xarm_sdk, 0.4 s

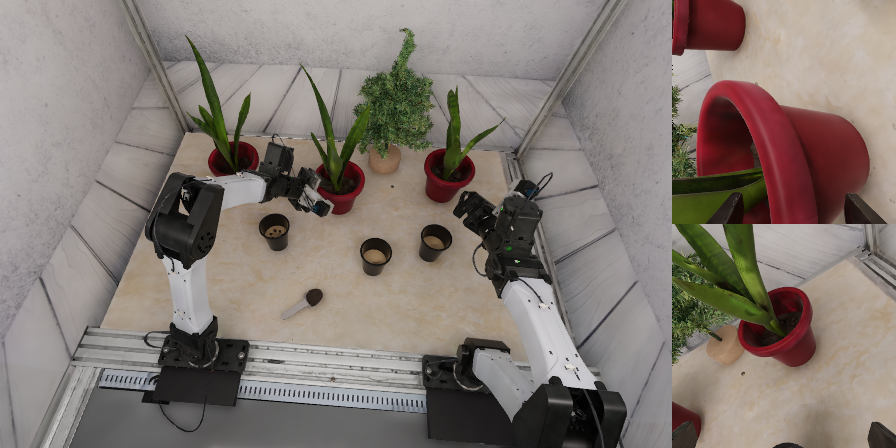R 328 -312 225, 90 -3 -43, -24 -86 -45, 95. L 430 59 106, 34 -74 -58, -52 37 -77, 54. Camera -174 -5 881, 55 3 -84, 7 -100 1
right.set_servo_cartesian([328.1, -312.4, 225.0, -133.2, -51.5, -55.3])
right.set_gripper_position(848)
left.set_servo_cartesian([429.7, 59.2, 106.4, -127.0, -14.8, -144.4])
left.set_gripper_position(480)

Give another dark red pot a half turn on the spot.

right.set_servo_cartesian([328.1, -312.4, 225.1, -133.1, -51.6, -55.3])
right.set_gripper_position(847)
left.set_servo_cartesian([428.5, 58.6, 107.6, -126.5, -15.0, -145.3])
left.set_gripper_position(477)
